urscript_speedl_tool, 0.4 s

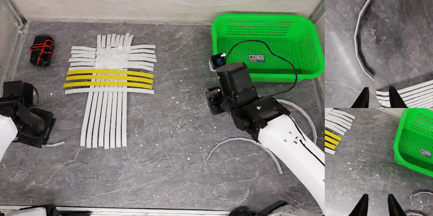R 168 684 355, -8 76 65, 95 -14 28, 27. L -344 779 260, -1 99 16, 27 -15 95, 28. Camera 859, 1 92 40, 100 -1 0

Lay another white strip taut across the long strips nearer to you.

speedl(in_tool([0.000, 0.000, 0.000, 0.00, 0.00, 0.00]), a=5) # right
rq_move(175) # right
speedl(in_tool([-0.006, -0.011, 0.045, 0.23, 0.08, -0.95]), a=5) # left
rq_move(174) # left
